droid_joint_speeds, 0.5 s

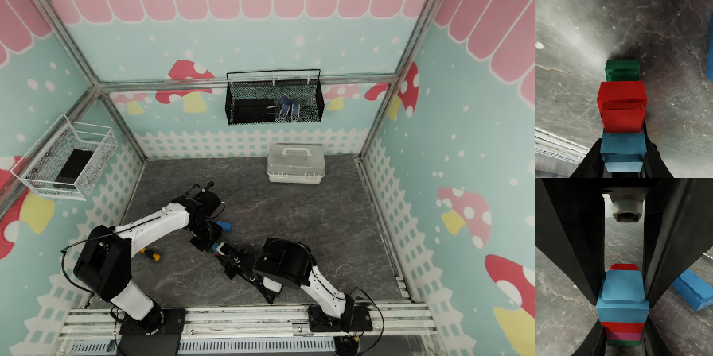R joints 66 129 35 81 11 2, 217 106 37, 56 80 -22, 82 -57 0, 31. L joints -31 98 66 -58 14 -83, 228 121 75, -13 -20 -97, 80 -60 2, 31. Camera -100 -79 898, 62 0 -79, -1 -100 -1

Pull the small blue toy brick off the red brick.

[0.00, 0.06, 0.02, 0.04, -0.01, 0.00, 1.00, 0.00, -0.05, 0.13, -0.18, 0.00, 0.01, 1.00]
